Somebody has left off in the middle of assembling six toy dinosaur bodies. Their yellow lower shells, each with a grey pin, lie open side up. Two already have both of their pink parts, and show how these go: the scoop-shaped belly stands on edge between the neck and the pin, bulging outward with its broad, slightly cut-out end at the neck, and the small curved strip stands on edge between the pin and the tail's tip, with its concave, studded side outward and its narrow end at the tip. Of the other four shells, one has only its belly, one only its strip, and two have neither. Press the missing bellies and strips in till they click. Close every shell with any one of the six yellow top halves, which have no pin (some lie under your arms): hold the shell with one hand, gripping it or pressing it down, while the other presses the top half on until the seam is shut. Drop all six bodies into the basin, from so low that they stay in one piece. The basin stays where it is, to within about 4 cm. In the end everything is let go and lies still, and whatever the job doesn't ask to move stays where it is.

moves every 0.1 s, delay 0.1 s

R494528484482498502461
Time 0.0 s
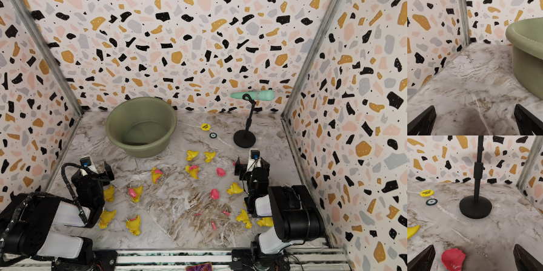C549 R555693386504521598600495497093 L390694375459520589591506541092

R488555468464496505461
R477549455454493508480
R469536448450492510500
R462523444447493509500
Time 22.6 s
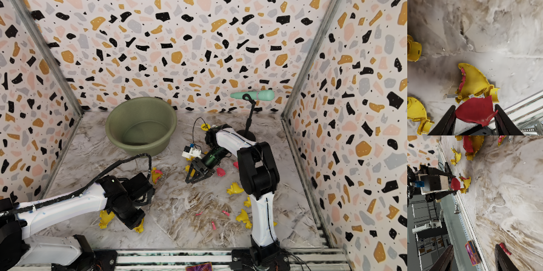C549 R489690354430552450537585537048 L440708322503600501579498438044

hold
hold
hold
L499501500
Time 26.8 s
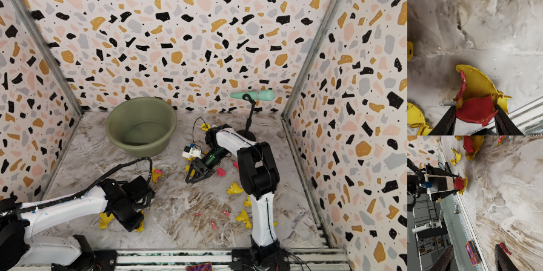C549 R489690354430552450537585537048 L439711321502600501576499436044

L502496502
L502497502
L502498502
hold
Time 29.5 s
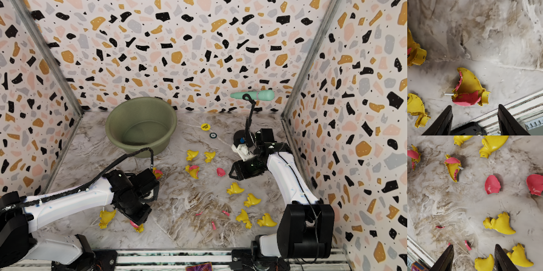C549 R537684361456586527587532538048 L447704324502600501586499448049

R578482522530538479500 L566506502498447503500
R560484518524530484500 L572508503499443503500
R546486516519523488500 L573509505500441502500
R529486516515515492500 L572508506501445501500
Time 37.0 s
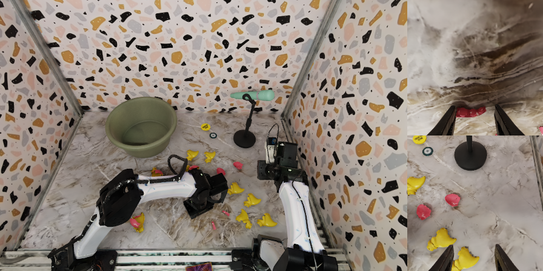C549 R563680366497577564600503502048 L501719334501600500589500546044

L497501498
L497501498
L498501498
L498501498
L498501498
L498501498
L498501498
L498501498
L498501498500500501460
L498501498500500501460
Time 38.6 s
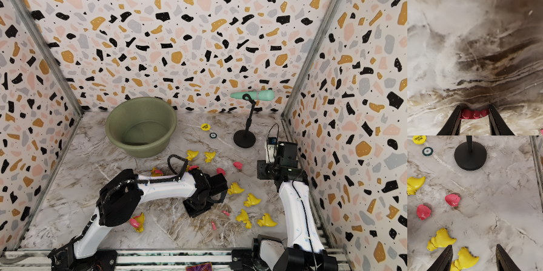C549 R563680367497578563600502502052 L500719335499600501589500546031

R456543509470480494500 L495495495498500502490
R446550512464474492500 L495487496499501502490
R444552510462472489500 L495480497499503501490
R446549512465472488500 L484475498500505502490
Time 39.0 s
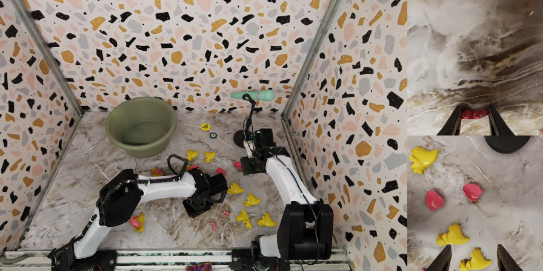C549 R548692373490592537597501524053 L499719335498600501589502546031

R447546512467473487500 L478471501501507500490
R460537507475479490500 L456469502500510500490
R472529502480484492500 L440468504500511501490
R490517490486491494500 L430469505499512501490
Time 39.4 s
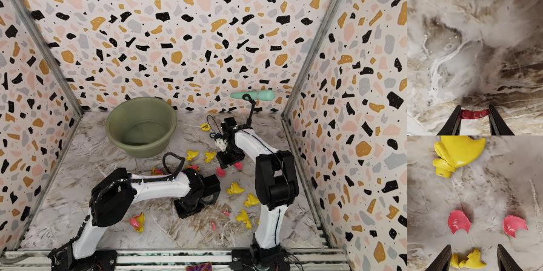C549 R529705383493599509587501549053 L485717332488599498591512539031

R499510486490495495500 L430471506499513500490
R504508482491497496500 L431475506497515499490
R505507483492498497500 L430478506496516499490
R504507485492498497500 L431479506495517499490
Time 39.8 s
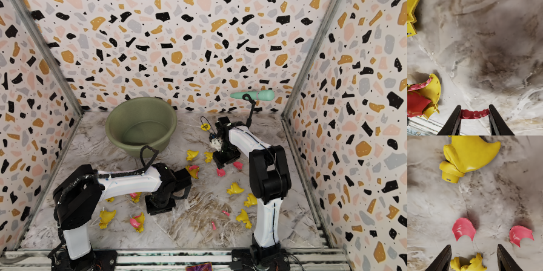C549 R527706384495600505585502552053 L457713332479598493593522530031

R503507486493498497500 L430480506494517499490
R503507487494498498500 L432482507495515498490
R501506491495499499500 L432484508495513497490
R500505493497499499500 L444488508497510496490
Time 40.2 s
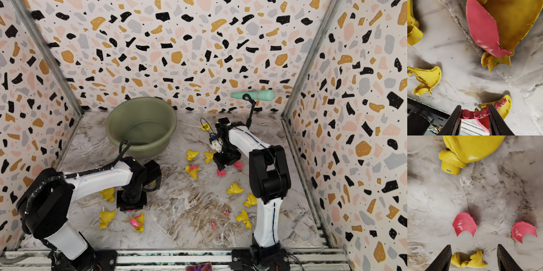C549 R528707382497600501585502553053 L431710332475596486594527519031

R500505495 L456492509499508496490
R500503497 L477495508501507496490
R500502498 L490496508502505496490
R500502499 L500494510504504496490
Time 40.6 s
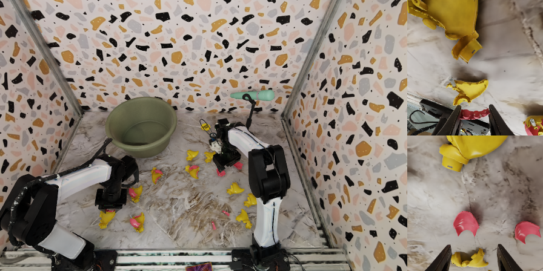C549 R528708381497600500584503554053 L415710331474595480595529514031

L504493512505502495490
L505493512506501496490
L505493512506500496490
L506493512506500496490
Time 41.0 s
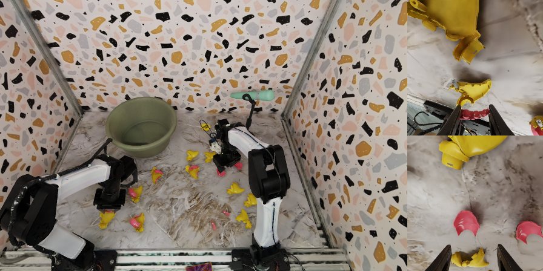C549 R528708380497600499584503554053 L414710331474594479595529511031

L506493512506500496490
L506493511506500496490
L506494511506499496490
L505496509504499497490
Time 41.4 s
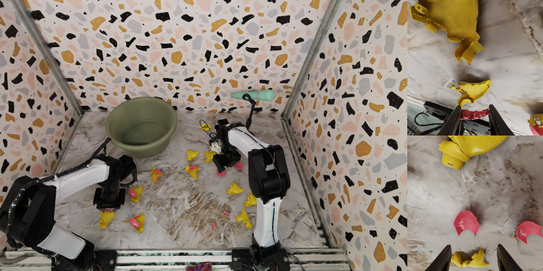C549 R528708380497600499584503554053 L415709332475595482596527511031

L504499506502499498490
L503500503
L502501501
L502501499
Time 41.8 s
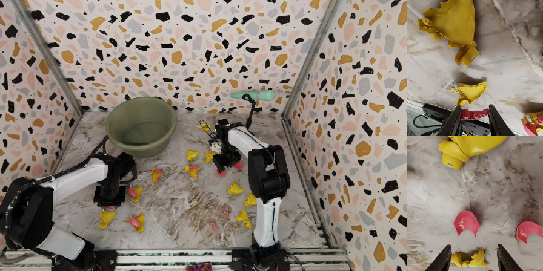C549 R528708380497600499584503554053 L415708334477596485596525512031

L502501499
hold
hold
hold
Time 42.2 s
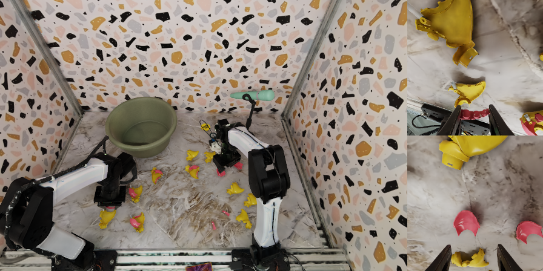C549 R528708380497600499584503554053 L416708334478596484596524513031

hold
R496504503501501501500 L501504502502501497490
R492508506502501501500 L502507504505502494490
R489516506 L498511501504501494490
R487522505 L492513496503500495490
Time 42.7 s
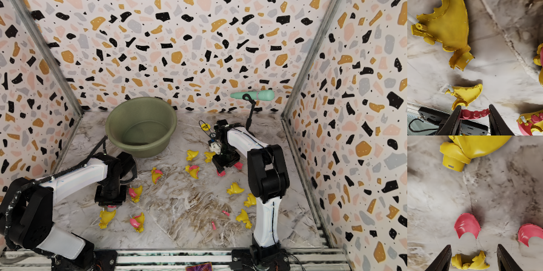C549 R527709381497600499584503554053 L416709335480597486597521513031

R491522502501501501500 L492512495500500497490
R495520502501501501500 L495509496
R498512503501501501500 L498506497
R499507504 L498505496
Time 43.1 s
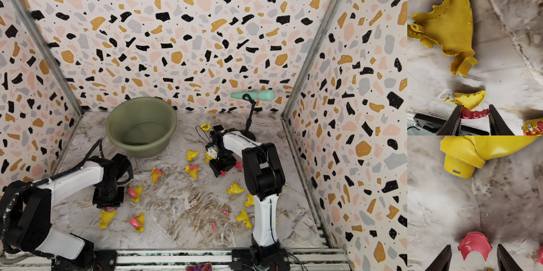C549 R525717380498600497584503555053 L415711335484598487597518514031

R499503504 L497504495
R499501503 L497503495
R499500502 L497503494
R499499503 L498502495
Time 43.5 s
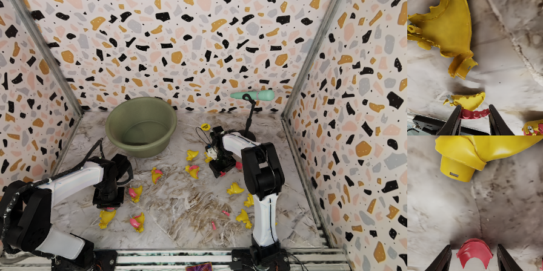C549 R525718380498600498584503555053 L415712335484598487597518514031

R499499502 L499501498
R499499502
R499499502
hold
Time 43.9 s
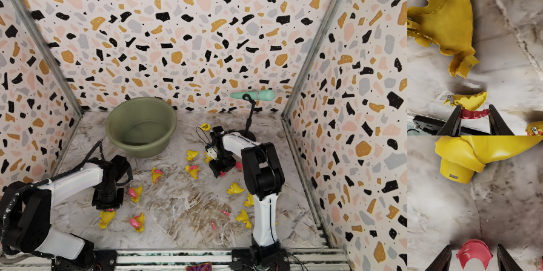C549 R525718380498600498584503554053 L414713334484598487598518513031

hold
hold
L499501500
L499502501
L497504501499500502490
